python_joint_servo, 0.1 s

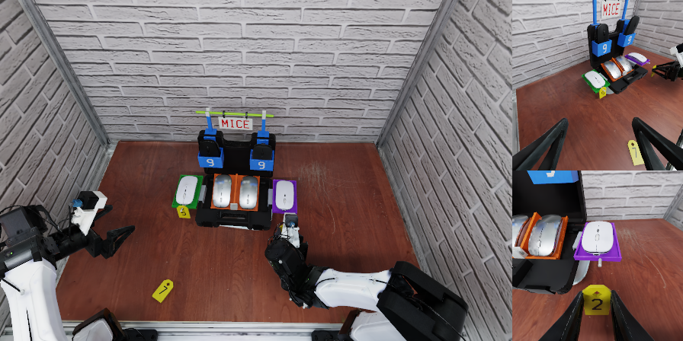R joints 53 76 20 23 47 28, 282 -142 101, 92 0 -39, -1 -100 -3, 35. L joints 36 51 49 -55 61 55, 240 293 244, 72 -56 -42, -62 -78 -2, 91. Camera -119 -43 881, 63 -1 -77, 0 -100 2
right.servo_j([0.922, 1.333, 0.352, 0.396, 0.818, 0.483])
right.gripper.move(0.035)
left.servo_j([0.628, 0.892, 0.848, -0.958, 1.073, 0.966])
left.gripper.move(0.091)

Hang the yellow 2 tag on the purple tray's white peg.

right.servo_j([0.891, 1.358, 0.397, 0.414, 0.827, 0.443])
right.gripper.move(0.031)
left.servo_j([0.627, 0.896, 0.848, -0.962, 1.086, 0.961])
left.gripper.move(0.092)
